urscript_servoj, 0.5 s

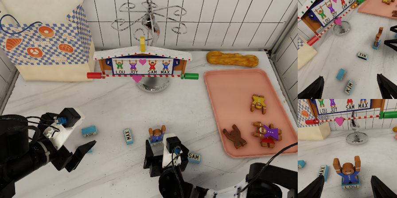R joints 67 103 22 64 52 21, 260 -39 96, 96 22 -17, 20 -97 -13, 78. L joints -19 42 37 -29 14 25, 244 176 204, 68 -49 -54, -68 -69 -23, 86. Camera 4 5 714, 56 -1 -83, -1 -100 1
servoj([1.1608, 1.7992, 0.3912, 1.1121, 0.9153, 0.3671]) # right
rq_move(42) # right
servoj([-0.3267, 0.7332, 0.6471, -0.5052, 0.2530, 0.4289]) # left
rq_move(18) # left

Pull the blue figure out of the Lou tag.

servoj([1.1650, 1.8852, 0.3710, 1.2163, 0.9102, 0.2537]) # right
rq_move(57) # right
rq_move(19) # left
